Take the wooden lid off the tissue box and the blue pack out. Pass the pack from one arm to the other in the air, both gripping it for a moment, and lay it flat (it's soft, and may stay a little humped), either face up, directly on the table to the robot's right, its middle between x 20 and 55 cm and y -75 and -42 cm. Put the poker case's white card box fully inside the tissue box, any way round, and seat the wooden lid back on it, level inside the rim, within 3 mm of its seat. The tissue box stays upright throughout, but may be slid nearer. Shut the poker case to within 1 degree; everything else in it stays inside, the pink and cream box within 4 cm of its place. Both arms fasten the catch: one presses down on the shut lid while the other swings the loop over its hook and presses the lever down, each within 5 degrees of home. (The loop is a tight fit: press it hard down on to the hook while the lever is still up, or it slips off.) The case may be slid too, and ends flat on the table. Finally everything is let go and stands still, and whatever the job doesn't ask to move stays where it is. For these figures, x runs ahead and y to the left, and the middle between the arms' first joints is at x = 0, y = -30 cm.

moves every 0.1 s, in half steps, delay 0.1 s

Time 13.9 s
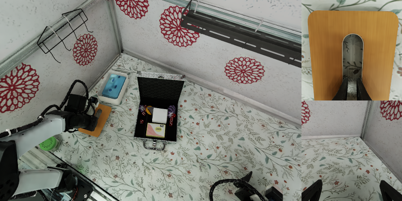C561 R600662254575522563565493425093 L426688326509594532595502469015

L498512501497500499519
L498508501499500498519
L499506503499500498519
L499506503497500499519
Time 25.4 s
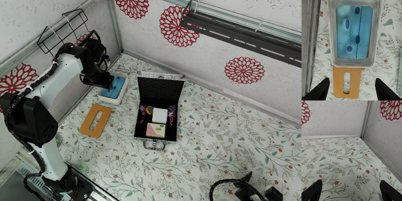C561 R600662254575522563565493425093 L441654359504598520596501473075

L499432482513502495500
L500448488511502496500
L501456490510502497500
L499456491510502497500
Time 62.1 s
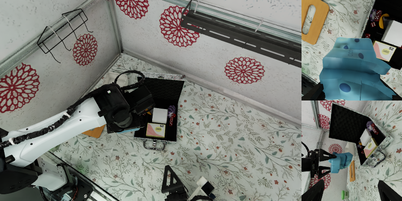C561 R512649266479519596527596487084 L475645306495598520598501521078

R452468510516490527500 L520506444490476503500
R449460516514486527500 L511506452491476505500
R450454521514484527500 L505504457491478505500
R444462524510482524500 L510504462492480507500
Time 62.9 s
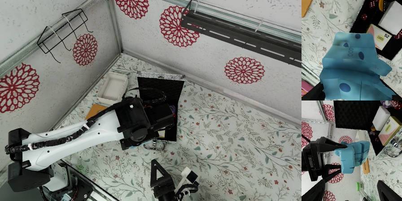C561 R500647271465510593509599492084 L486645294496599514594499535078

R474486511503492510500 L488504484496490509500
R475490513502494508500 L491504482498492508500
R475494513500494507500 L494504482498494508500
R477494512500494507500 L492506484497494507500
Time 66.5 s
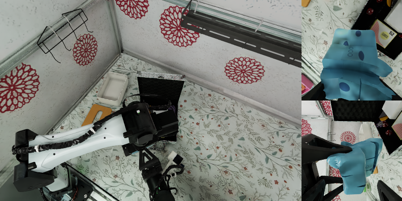C561 R489647285460508591502600492084 L487646290492599512591502541078

R496510528
R497510523
R498510520
R498512520
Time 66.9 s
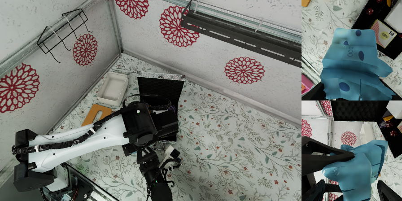C561 R487646288460507591502600493084 L487646290492599512591502541078

R500514519
R500516519
R502518515
R503518510495500496460
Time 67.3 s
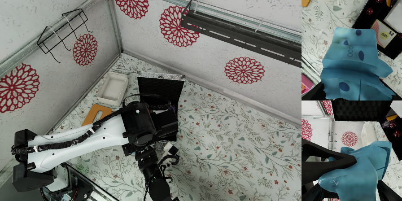C561 R486646290460506592501600494084 L487646290493599512591502541078

R505518504495500496460
R507516503496502498460
R507506503499502498477
R507504503500502500484
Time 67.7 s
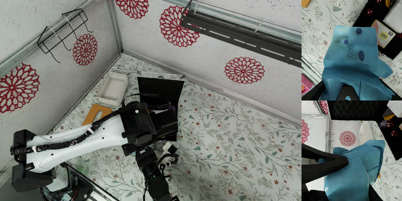C561 R486648291460509591503600492038 L487646291493599513591501541078

R507502503500502500485
R507502503500502500485
R507502503500502500485
R504502502
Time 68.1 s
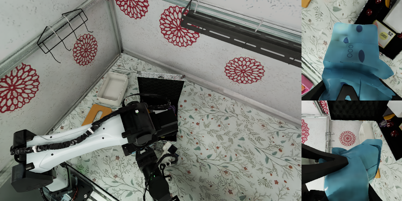C561 R486648291459509591503600492037 L487646291493599513591501541078

R504502502
R504502502
R504502502
R504502502
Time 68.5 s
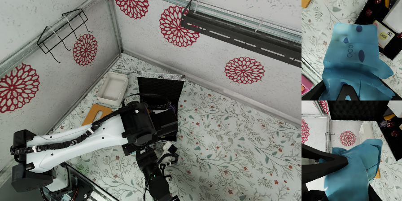C561 R486648291460509591503600492037 L487646291493599513591501541078

R504502502 L501502497
R503502501 L501502497
R503502501
R503502501
R503502501
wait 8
L499498498498500501516
L497498499498500501516
L497500499501500502510
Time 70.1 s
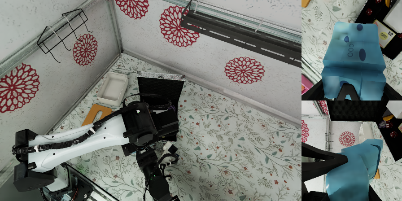C561 R487648291461509592503600492036 L487646290493599512591502541092

hold
R496498498
R496498498
R496498498
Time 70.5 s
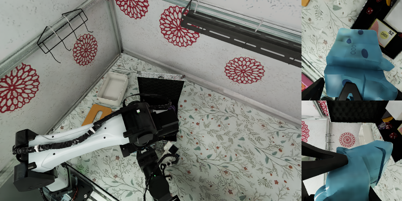C561 R487648291461509592503600492036 L487646290493599512591502541092

R496498498 L499500503
R496498498 L503490505505500492500
L506480506508500486500
L506460506513500476500
R497496499 L506440506517500466500
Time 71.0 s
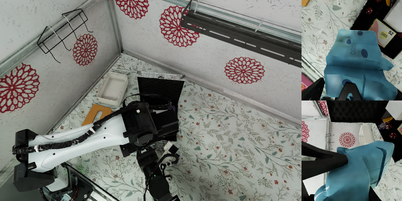C561 R487648291461509592503600492036 L487645290494599513591500541092

R506494483503498501490 L505434504516500465500
R513494467 L502438503516500467500
R530494445 L504464507513500478500
R541482432507498503490 L509484511511500487500
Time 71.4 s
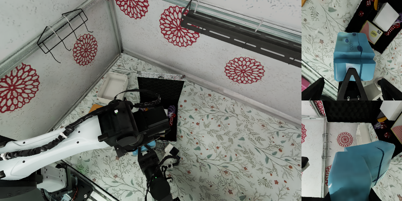C561 R490653286461514591505599487035 L485636290507598518590486541092

R531470447510498506490 L516494511508500490500
R545466473510502506490 L521498520514504496500
R556470492510506506490 L525500530521508499500
R565478496509508504490 L528502535523510503500
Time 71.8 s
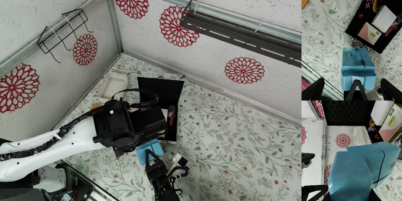C561 R500652282466514593504599486035 L485637291505598522591487539092

R569482498507508503490 L535506540525516503500
R566480501508506502490 L540504544526520505500
R571478502508506502490 L544502546529522506500
R548478499508502502490 L541496541524518502500
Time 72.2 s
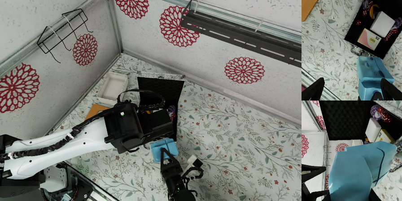C561 R513653283473515595503599485035 L487639295499596528594491532092

R547480500507502500490 L541498541524518502500
R549482501507502500490 L541498541526520501500
R568486504506506499490 L544500543528522504500
R552488502506504499490 L543500537524518502500
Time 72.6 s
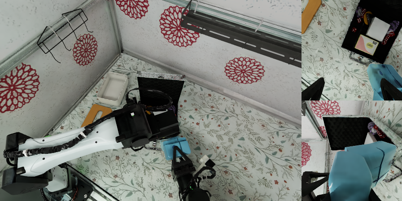C561 R527653285482515597500599485035 L490641299496593537597496522092

R548488502506504499490 L543502537524518502500
R549488504505504497490 L544502539523518500500
R565490508505506497490 L547504540526520501500
R555490507505506497490 L545502536523518500500
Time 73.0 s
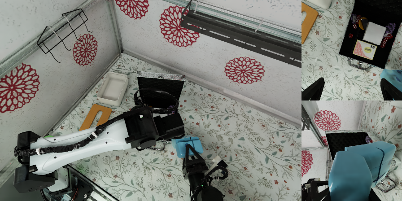C561 R538653286490515598498599485035 L493643303494590544599500515092

R550494514504504495490 L548506534521518497500
R548498522503504493490 L549510536520516495500
R561500531501506495490 L553514538521516492500
R550496529503506493490 L546516533519512493500
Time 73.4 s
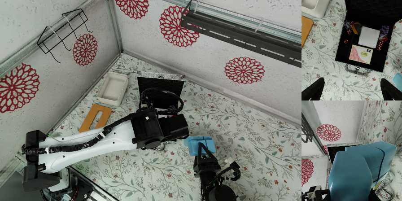C561 R548654288496516599497599484035 L496644305496587549600500508092

R547498532504504495490 L545524536518512491500
R549502539501504495490 L545528541517512490500
R562506545501506495490 L548534546519512489500
R549500539503504493490 L546528542517510490500
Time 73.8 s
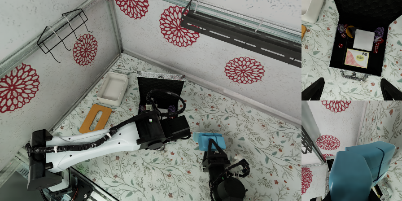C561 R561656293505517598495598483035 L500650308500585553600499502092

R545504541503502493490 L546528545519510489500
R544510546501502495490 L541530550519510489500
R555512553501506495490 L540536551520510490500
R544508543501504495490 L538526547517508490500
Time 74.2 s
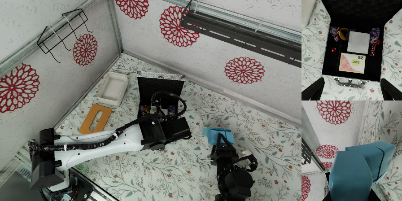C561 R571659300510518598494598482034 L503656312503582557600499496092

R544508543501504495490 L538530547518508491500
R548508548501506495490 L536534548518510491500
R553510554501506495490 L532540551519510493500
R550510545501506495490 L523544547516510500500
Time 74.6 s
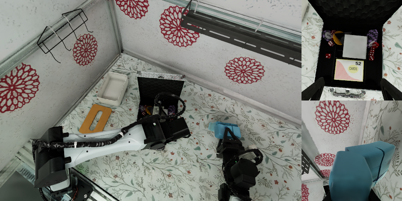C561 R578660306515518597494598483034 L505662315505580559600500492092

R543508533503506493490 L517542541514510503500
R522510501505502492490 L515526533512506500500
R505514476507498491490 L514510527511504496500
R490522448503496493490 L514498524510502494500
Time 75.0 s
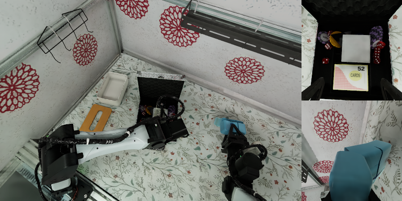C561 R585664306519519596493598482034 L505668317504580560599505487092

R481528432500494493490 L514494524509500492500
R477520434500494493490 L512494523509498492500
R475518438497494495490 L512494523509498492500
R476512440495494496490 L510496520509498492500
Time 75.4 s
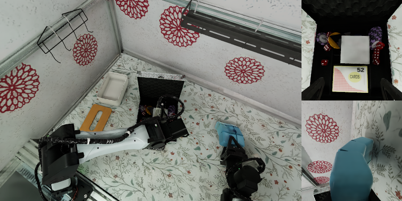C561 R583673295519526595491597476034 L506667318505579562599504487092

R475514438492492498490 L508498514506500494500
R481506453493492497490 L506500506
R480508451485492498490 L504498502
R479512452478492499490
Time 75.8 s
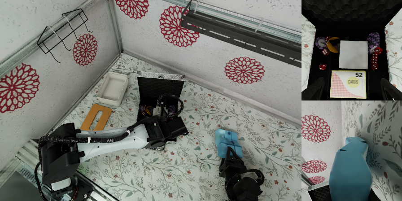C561 R581677285519534592489594468034 L507667320507577564599502488092

R476520449472492500490
R477530453472492503490
R477540458470492504490
R477542462471492506490
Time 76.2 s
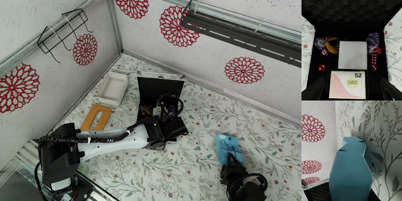C561 R580678279518543589488590459034 L507667320507577564599502487092

R480538466474492504490
R480530470479492503490
R481528472480494502490
R482526474483494503490
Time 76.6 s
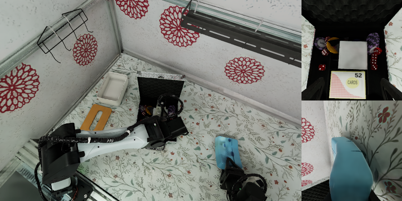C561 R579681275516552584486585450034 L507667320507577564599502487092

R485520474484494500490
R486516473483494499490
R487510475485494498490
R489510481489494497490
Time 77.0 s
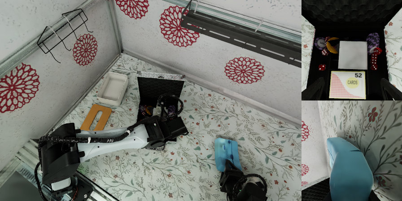C561 R578681273516556581486583446034 L507667320507577564599502488092

R489514486492494498490
R490514487493494500490
R489514490493496500490
R489512490493496500490
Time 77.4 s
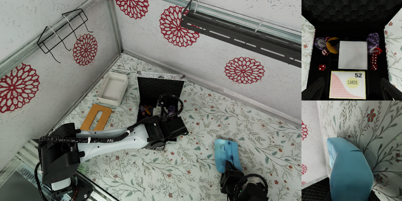C561 R578682272515557580487582444033 L507667320507577564599502488092

R490510492496496500490
R491506493
R492502498
R496500500
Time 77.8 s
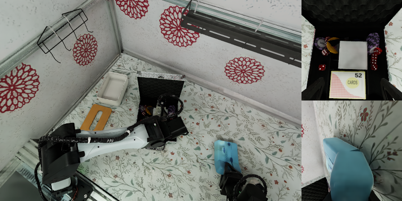C561 R578683271515559580488581443033 L507667320507577564599502488092

hold
hold
R498498501500500500523 L509504511501500495500
R498496501500500500523 L517510520504500491500
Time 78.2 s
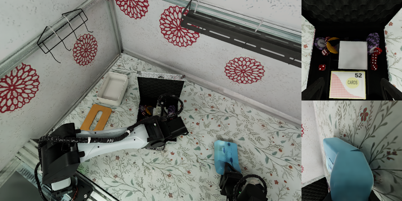C561 R578683271515559579488581442047 L507668320507577564599501488092

R498496501500500500516 L520522537504502488500
R501496502 L524534548506504487500
R501498502 L522542545504506491500
R500500500 L522546536501506495500
